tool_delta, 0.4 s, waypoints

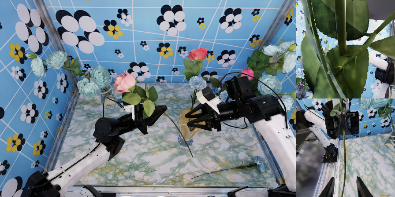R 147 497 322, -94 34 -5, 1 17 99, 36. L 49 440 327, 88 -47 12, 7 -13 -99, 0. Camera 888, 0 77 64, 100 0 0

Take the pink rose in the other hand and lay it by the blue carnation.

R508496500499502499501 L501502499500500500499
